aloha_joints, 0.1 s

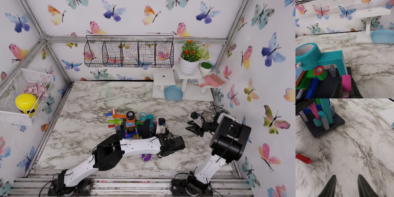R joints -31 105 61 -54 -54 -100, 312 -330 92, 35 74 -58, 91 -42 1, 35. L joints -73 144 118 -52 -76 -69, 300 -127 126, 95 23 -22, 20 -97 -15, 12. Camera -125 -75 881, 63 -1 -77, 0 -100 1
[-1.273, 2.506, 2.052, -0.909, -1.334, -1.202, 0.12, -0.533, 1.830, 1.063, -0.934, -0.938, -1.741, 0.37]

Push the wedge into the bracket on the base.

[-1.270, 2.461, 1.963, -0.816, -1.309, -1.211, 0.00, -0.533, 1.830, 1.063, -0.934, -0.938, -1.741, 0.37]
